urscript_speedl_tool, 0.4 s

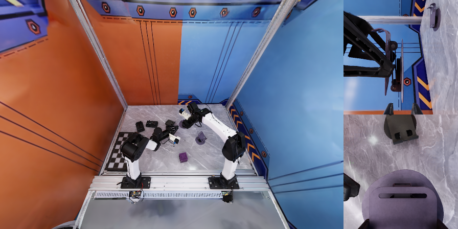R 115 715 504, -34 89 31, 68 1 73, 58. L 43 738 481, 83 2 56, -1 100 -1, 18. Camera 885, 0 76 64, 100 0 0

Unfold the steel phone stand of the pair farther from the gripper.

speedl(in_tool([0.007, -0.047, 0.002, 0.00, 0.00, 0.01]), a=5) # right
rq_move(140) # right
speedl(in_tool([0.000, 0.000, 0.000, 0.00, 0.00, 0.00]), a=5) # left
rq_move(207) # left
